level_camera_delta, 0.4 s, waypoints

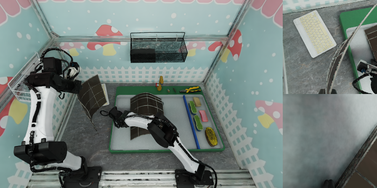R -82 857 495, 11 76 65, 44 -62 65, 0. L -322 535 486, 15 79 60, 97 -1 -23, 5. Camera 878, 1 77 64, 100 -2 0

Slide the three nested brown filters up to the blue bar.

R568499504495501497500 L500500500500500500495
